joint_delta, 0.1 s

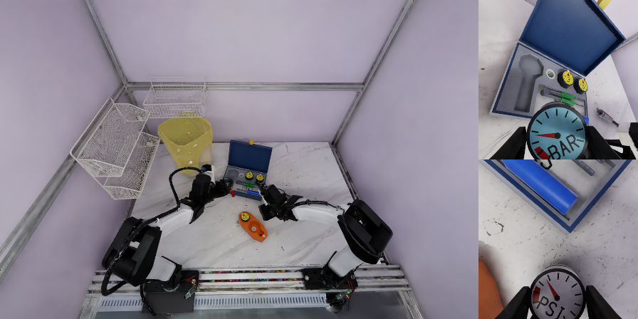R joints 41 93 47 -18 7 14, 282 -85 36, 42 18 -89, 42 -91 1, 51. L joints -24 82 37 15 10 -38, 359 107 137, 70 -52 -48, -16 -78 61, 51. Camera -128 64 901, 64 -2 -77, -2 -100 2

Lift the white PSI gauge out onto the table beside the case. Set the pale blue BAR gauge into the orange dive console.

R495501490536507497458 L501496504511506500459
